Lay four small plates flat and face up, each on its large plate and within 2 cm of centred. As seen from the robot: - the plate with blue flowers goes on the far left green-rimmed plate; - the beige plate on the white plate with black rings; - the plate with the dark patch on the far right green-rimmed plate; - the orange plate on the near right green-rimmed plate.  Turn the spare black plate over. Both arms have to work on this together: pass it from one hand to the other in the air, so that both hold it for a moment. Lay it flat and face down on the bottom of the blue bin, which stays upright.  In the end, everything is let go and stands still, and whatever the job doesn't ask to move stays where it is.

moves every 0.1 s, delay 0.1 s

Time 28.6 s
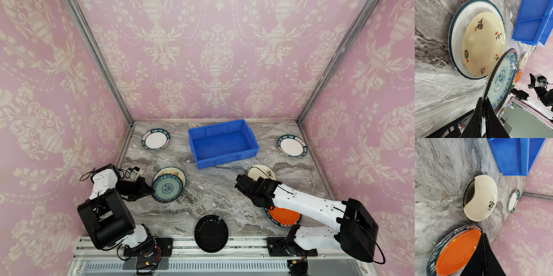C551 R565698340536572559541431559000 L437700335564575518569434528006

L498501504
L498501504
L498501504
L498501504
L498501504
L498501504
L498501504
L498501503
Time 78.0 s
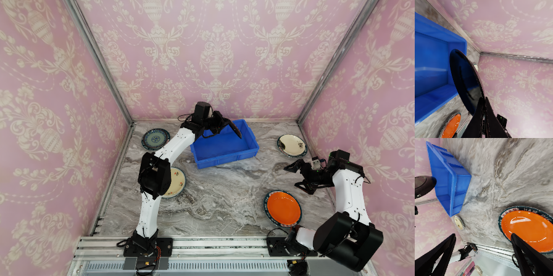C551 R591683343450577540558563449094 L528661411581536546530407519004

L517531508
L516533508
L518536507
L521535507
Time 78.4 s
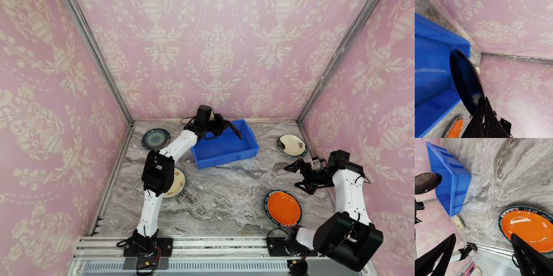C551 R591682343450577540558563449094 L530671414581536546530407520004

L520528506503500498497
L517530505
L514530505
L510527504
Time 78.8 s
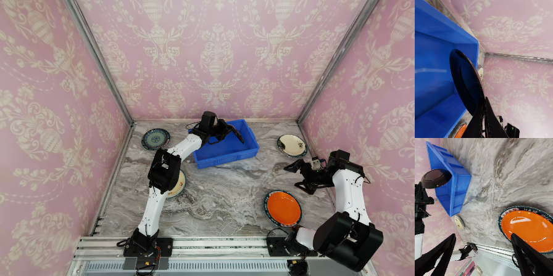C551 R591683343450577540558563449094 L535682416582536545530407519004

L508524502
L506518499
L506511499
L504505497501500500514
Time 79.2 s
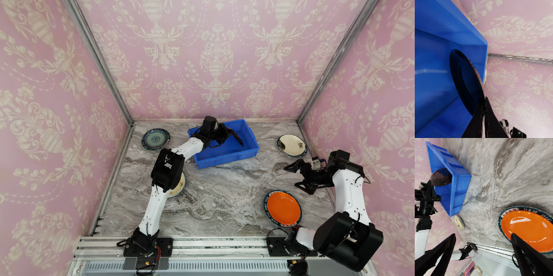C551 R591682343450577540558563449094 L535689417581535546530407519004

L503504496500500502508
L495511492497500507518
L488519488494500513511
L482528484490500518518
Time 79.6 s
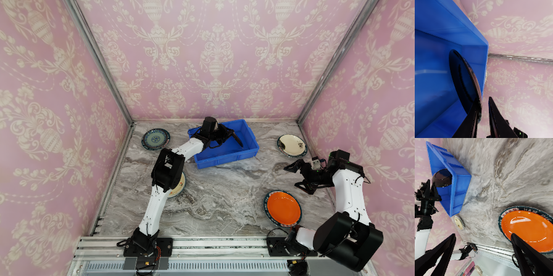C551 R591683343450577540558563449094 L535691416581538545532408520024

L479532482489500521511
L481532483489500522516
L483530486490500522511
L488527490492500520511
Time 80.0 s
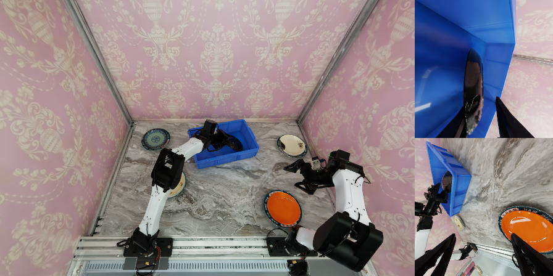C551 R591683343450577540558563449094 L530702412572558539549418531045

L491532492492501519505
L491543491490501518500
L492548489489501517500
L494541488490501514500
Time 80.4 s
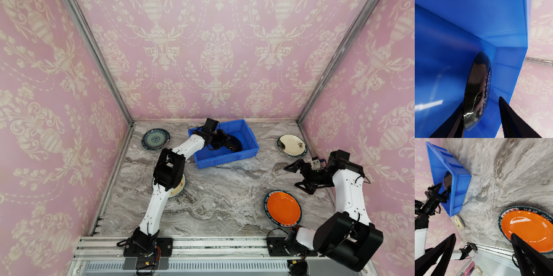C551 R591683343450577540558563449094 L527708413563568537559427535050

L497529489493501511500
L496516488495501508500
L495509488497501506500
L490505486498501505500
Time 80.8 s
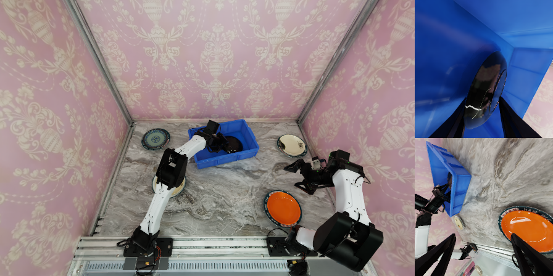C551 R591683343450577540558563449094 L526714412559573534563432538050

L485502483498501504500
L484481484498501504500
L488458486499501503500
L491437490
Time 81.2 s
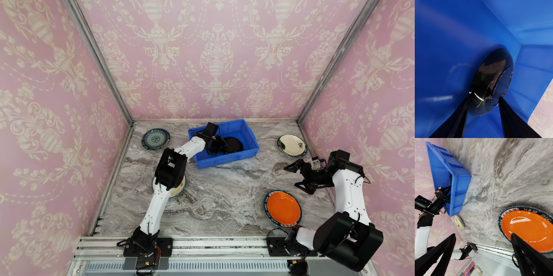C551 R591683343450577540558563449094 L524715408557576531565435540050

L494419494
L495430495502501501512
L486437486501501500512
L476450477498501500506
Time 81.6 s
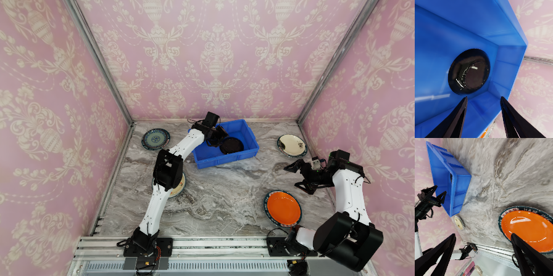C551 R591683343450577540558563449094 L524694410559573535563431536061

L462456470499501497523
L453456464501501494523
L462466469502502494522
L479470482504502495511
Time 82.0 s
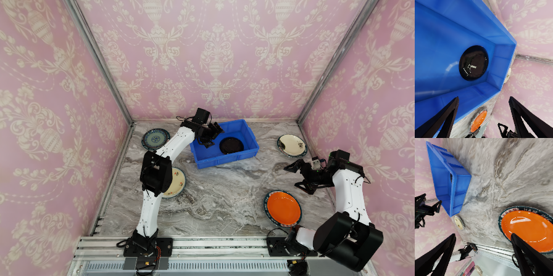C551 R591683343450577540558563449094 L510683402561571535560430539089

L495481490504504496506
L497493487501504498500
L496495485500503498500
L495490485501503498500
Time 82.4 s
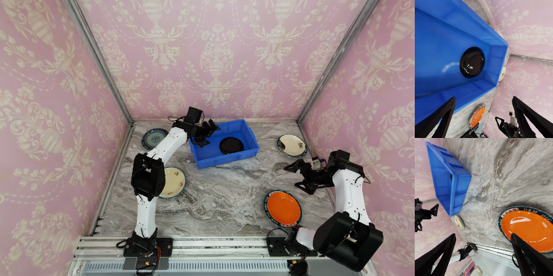C551 R591683343450577540558563449094 L509681402564568536558427536094

L495485488502502498500
L496485491503502499500
L497489492
L498493491
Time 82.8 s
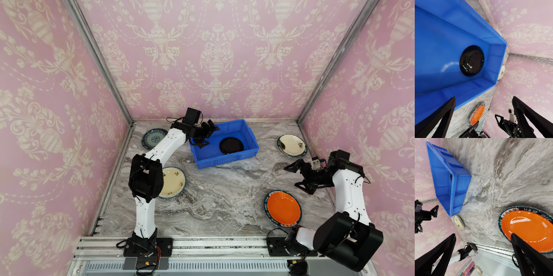C551 R591683343450577540558563449094 L508679401565566537557425535094

L498494491
L498494491
L498494491
L498494491
L498494491
L498494491
L498496493
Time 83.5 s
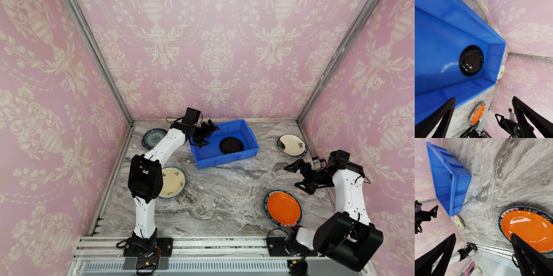C551 R591683343450577540558563449094 L508677400565566537557425533094

L499500495
L499504496
L499505496
L499506496
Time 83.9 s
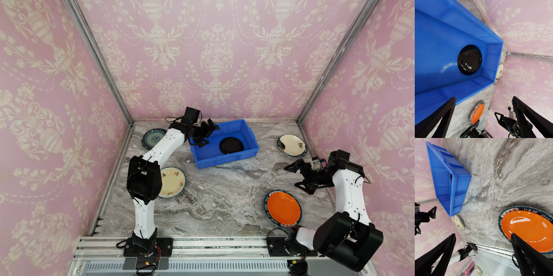C551 R591683343450577540558563449094 L508676400566565538557424532094

L499505496
L499505497
L499504497
L499504497
L499504497
L499504497
L499504497
L499503497
L499503498
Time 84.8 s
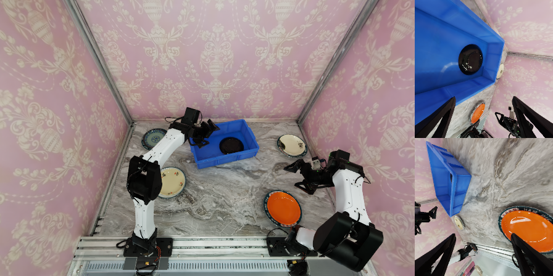C551 R591683343450577540558563449094 L507677399565566537557425533094

L500502499
hold
hold
hold
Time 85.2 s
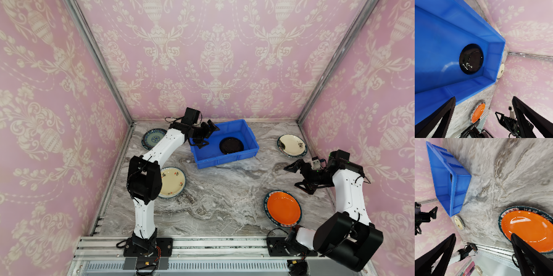C551 R591683343450577540558563449094 L507677399565566537557425533094

hold
hold
hold
hold
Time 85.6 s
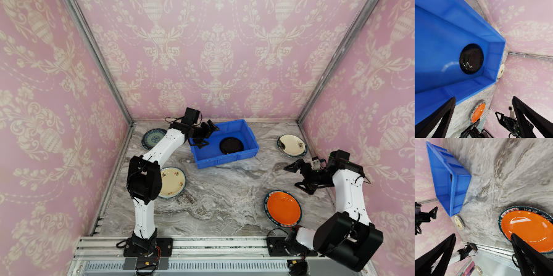C551 R591683343450577540558563449094 L507677399565566537557425533094

hold
hold
hold
hold
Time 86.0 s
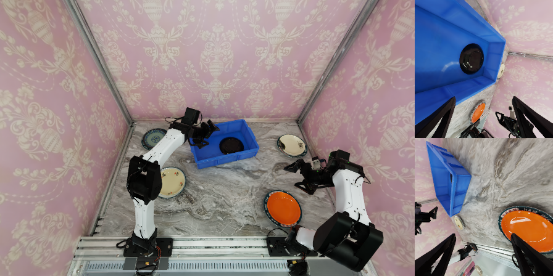C551 R591683343450577540558563449094 L507677399565566536558425533094

hold
hold
hold
hold
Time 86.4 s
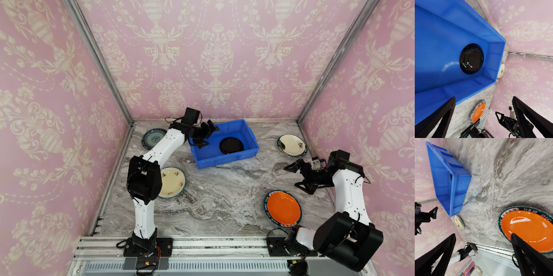C551 R591683343450577540558563449094 L507677399565566536558425533094

done
